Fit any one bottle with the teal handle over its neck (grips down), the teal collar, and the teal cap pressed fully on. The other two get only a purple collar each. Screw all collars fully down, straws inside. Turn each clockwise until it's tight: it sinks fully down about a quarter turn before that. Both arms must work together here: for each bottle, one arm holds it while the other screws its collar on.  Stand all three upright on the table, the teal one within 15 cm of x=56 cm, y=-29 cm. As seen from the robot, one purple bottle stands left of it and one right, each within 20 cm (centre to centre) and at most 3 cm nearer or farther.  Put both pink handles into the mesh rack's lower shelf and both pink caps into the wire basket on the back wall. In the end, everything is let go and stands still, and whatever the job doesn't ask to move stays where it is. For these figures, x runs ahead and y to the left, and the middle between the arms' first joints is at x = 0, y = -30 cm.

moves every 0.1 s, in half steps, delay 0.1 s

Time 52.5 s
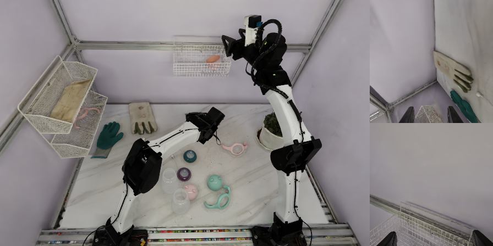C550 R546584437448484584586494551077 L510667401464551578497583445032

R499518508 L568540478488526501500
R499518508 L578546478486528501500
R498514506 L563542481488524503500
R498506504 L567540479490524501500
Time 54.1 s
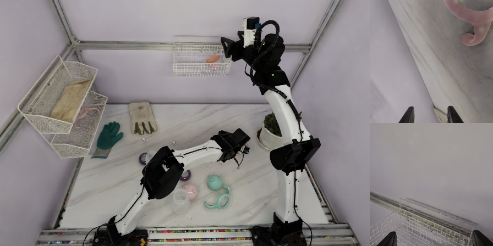C550 R545587439448486584586495551077 L551686389503562578469575441032

L575520480496526494500
L575518482495526492500
L569518480496524494500
L551512484498520496500
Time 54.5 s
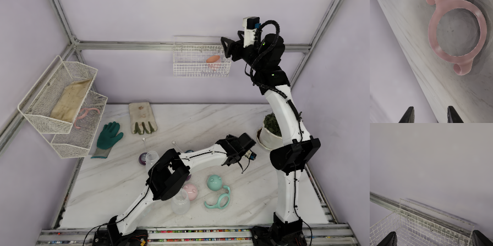C550 R545587439448486584586495551077 L560690386513564576464574443032

L543510487498518496500
L537508489498516496500
L537506489500514496500
L535506489500512496500
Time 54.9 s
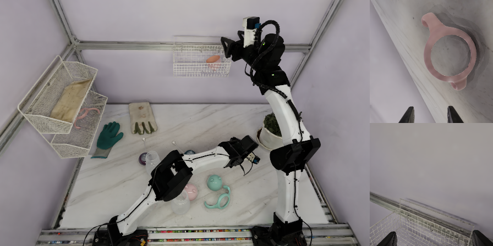C550 R545587439448486584586495551077 L565692384518565574460573445032

L533506487500512496500
L531506489500512496500
L529504492500512496500
L529504492498510496500
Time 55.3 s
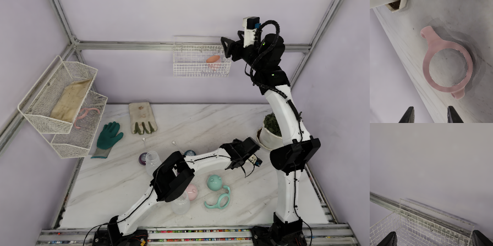C550 R545587439448486584586495551077 L568693382522565573458574447032

L525502492498508496500
L519500492500508496500
L513502493500506498500
L510502495
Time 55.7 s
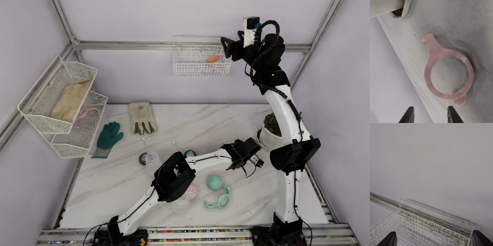C550 R545587439448486584586495551077 L571694382524565572458574448032

L507504493
L507504493
L506504494
L504506496
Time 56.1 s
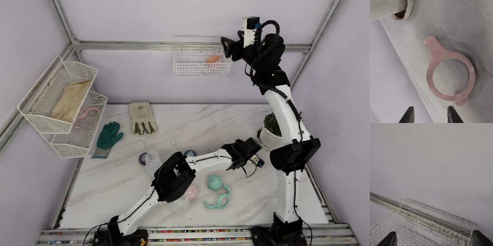C550 R545587439448486584586495551077 L572693382526564572458575448032

L500506498
L498506498
L496506500
L498504500
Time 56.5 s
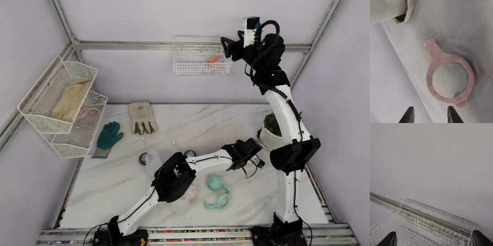C550 R545587439448486584586495551077 L572694381526565572457574448032

hold
hold
L507512517500508500500
L514522529500514500500
L517524531500516498500
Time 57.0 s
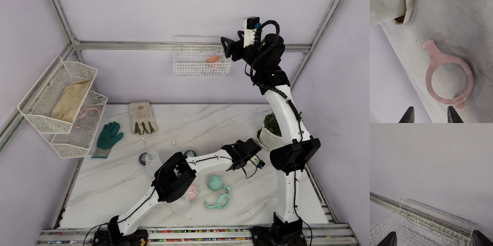C550 R545587439448486584586495551077 L573695381528565571456574449032

L513520539502514498500
L513506543504510496500
L515496541506508494500
L519492535506508494500
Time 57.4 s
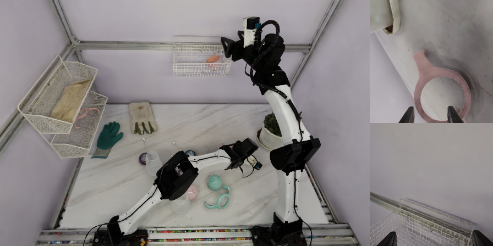C550 R545587439448486584586495551077 L574701385531566568451573452032

L517490531504506494500
L512486527504504494500
L510488527504502494500
L506490530504500494500
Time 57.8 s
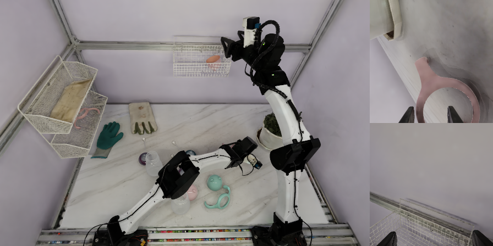C550 R545587439448486584586495551077 L576703387534566567450573454032

L509494531504500494500
L504492528
L502488522
L500484520502498496468
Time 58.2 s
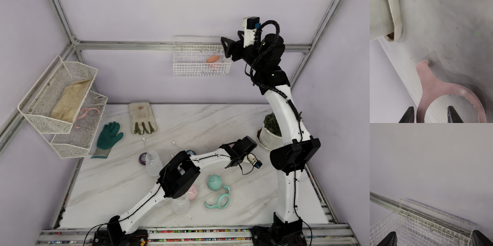C550 R545587439448486584586495551077 L577704389535565567450574455032

L499484518502498496468
L497492514500498498487
L494510504494498500489
L494506506496498500489
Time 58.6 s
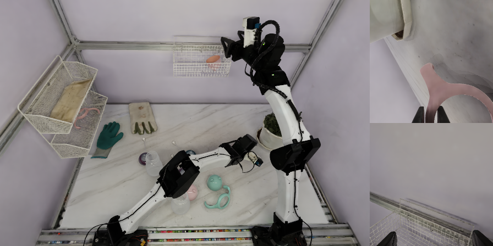C550 R545587439448486584586495551077 L578701390537563569451576457011

L494504506496498500489
L494504506
L494506504
L496506502
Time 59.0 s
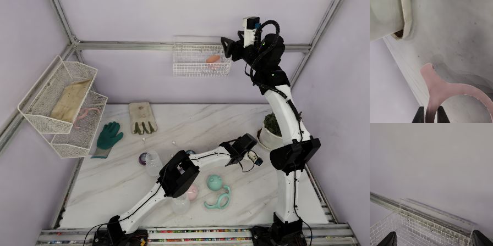C550 R545587439448486584586495551077 L578701391537564568452575455011

L496506500
L496506500
L498506500
L498506500
L498506500
L498506500
L498506498
L498506500
L498504500
L498506500
L498504498
L498504500
L498504500
L498504500
L498504498
L498504498
L498504500
L498504500
L498504498
L498504498
L498504498
L498504500
L498486500
L498466500
L494436500
L494402500502498500490
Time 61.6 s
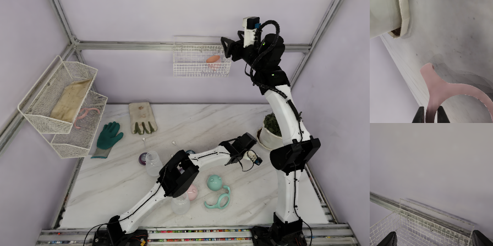C550 R545587439448486584586495551077 L577701391535566567450573454011

L468380505502492498490
L444362506502486498490
L422368504502482498490
L442366507507486493490
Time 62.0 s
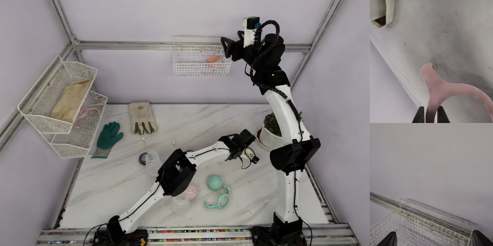C550 R545587439448486584586495551077 L570699391526573563447565446011

L444366504511486491490
L444376502511486491490
L452392496509488493490
L444388500509486493490
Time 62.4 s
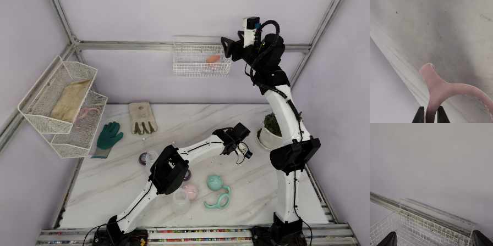C550 R545587439448486584586495551077 L558693391517576562449561440011

L436382503511484493490
L424382500510482495490
L440384503511486493490
L438386503513486493490
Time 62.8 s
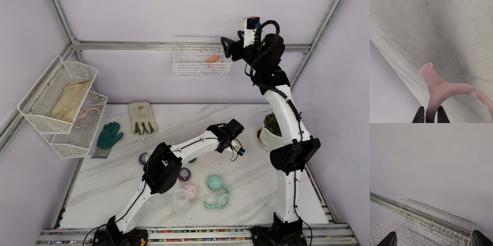C550 R545587439448486584586495551077 L547689391508579561451556433011

L434392499512484495490
L421396496510484497490
L438396501512486495490
L434396501514486495490
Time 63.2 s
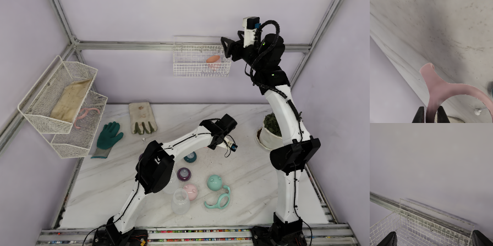C550 R545587439448486584586495551077 L535685391500581559455553428011

L432398501514486497490
L420400498512484499490
L436402501512486497490
L432404499512486497490
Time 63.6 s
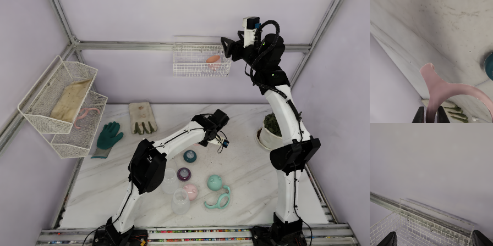C550 R545587439448486584586495551077 L524681392492582557459549423011

L430406498512486499490
L419402496512484499490
L434404497514488499490
L430408498514488499490
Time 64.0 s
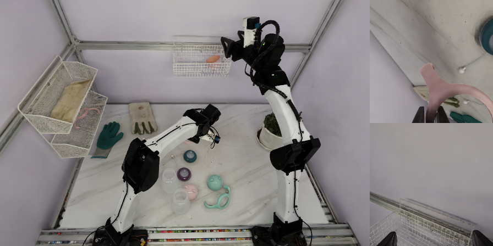C550 R545587439448486584586495551077 L512677392484583554464546419011

L427412494514488501490
L417412493512486503490
L431414495514488501490
L431412493514488501490
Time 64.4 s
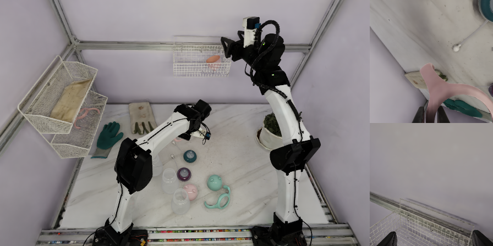C550 R545587439448486584586495551077 L500674392476583550469542415011

L427414492514488501490
L417412491512486503490
L429416492514488503490
L429418490514488503490
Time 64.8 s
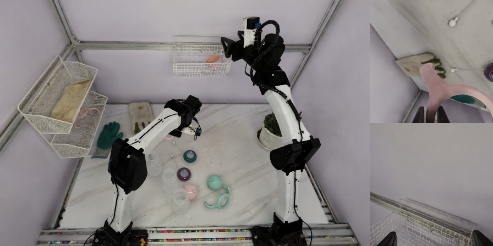C550 R545587439448486584586495551077 L488670392469583546475540412011

L429418488514488503490
L417414489512486505490
L429418490514488505490
L429418490514488505490
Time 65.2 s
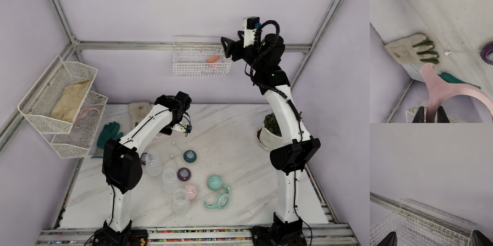C550 R545587439448486584586495551077 L477668391462583541481536409011

L429412490516490505490
L417406491516488505490
L431406491518490505490
L431406491519492507490
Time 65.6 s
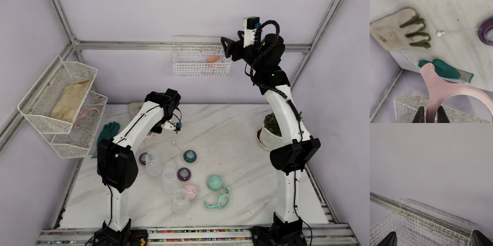C550 R545587439448486584586495551077 L464665390455582534489533406011

L431410491517492507490
L417410491515490509490
L431412491517492509490
L431414489517492509490
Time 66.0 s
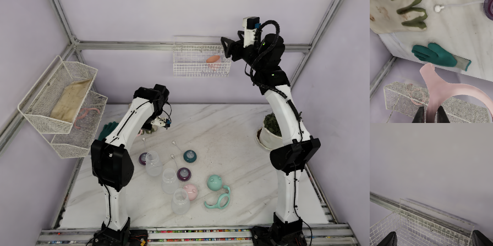C550 R545587439448486584586495551077 L453662390450581529496532405011

L435416489515494509490
L429414492517492509490
L433416491517492511490
L457426491515498509490
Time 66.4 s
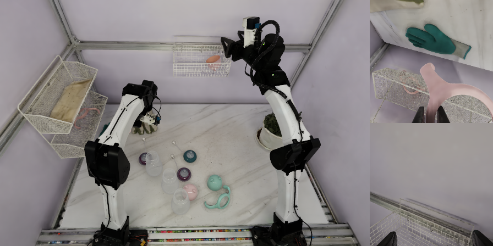C550 R545587439448486584586495551077 L441658389445580524503531405011

L469432492515502509490
L473434494515502507490
L469434494515500507490
L471434494515500507490
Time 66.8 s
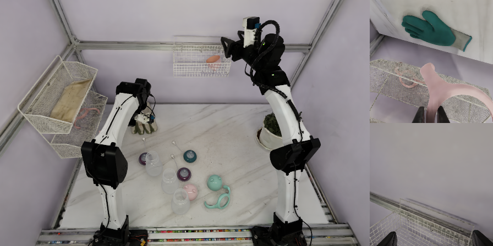C550 R545587439448486584586495551077 L436657388443579522505530405011

L476436496515500507490
L482442495513502507490
L482444497513502507490
L480448498513502509490
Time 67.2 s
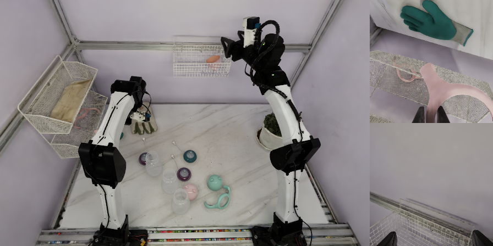C550 R545587439448486584586495551077 L432654388442579521508531405011

L484450499513502509490
L490452501513504507490
L494454500513504507490
L496454502512504505490
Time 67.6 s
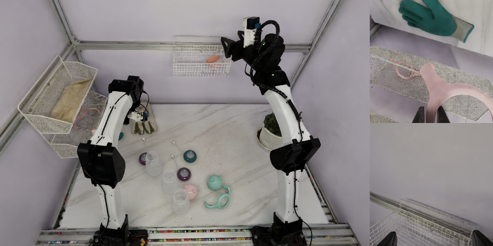C550 R545587439448486584586495551077 L430654387440578520508530405011

L498454502514504505490
L498454502514504505490
L498460500512504505490
L500462500512504503490
L502466500512502501490
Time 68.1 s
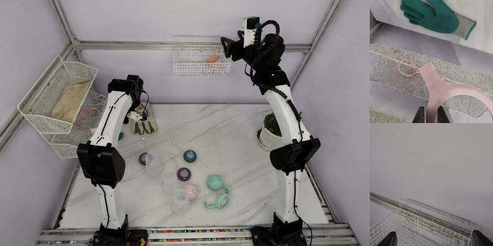C550 R545587439448486584586495551077 L429652387439577521507531405011

L502476500510502501490
L504490502
L504502502
L502510502
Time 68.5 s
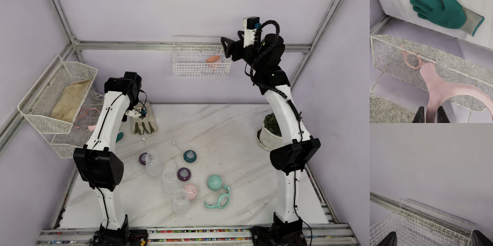C550 R545587439448486584586495551077 L429647387439575526506537407011

L502512502
L502512500
L502512500
L502510500
L502508502
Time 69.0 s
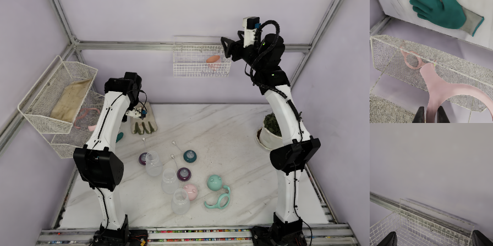C550 R545587439448486584586495551077 L429647387439575526506537407011

L502506502
L502506502
L502506502
L502506502
L500506502
L500506502
L500506502
L500504502
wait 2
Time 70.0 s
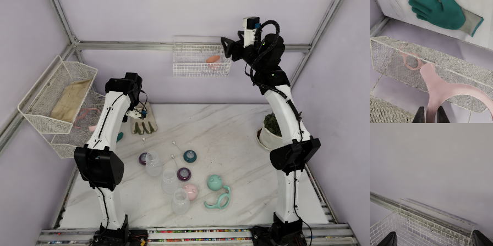C550 R545587439448486584586495551077 L429648387439575525506536407011

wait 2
L480500504502498498490
L458504507504498498490
L435506509508496499490
L415506511510496499490
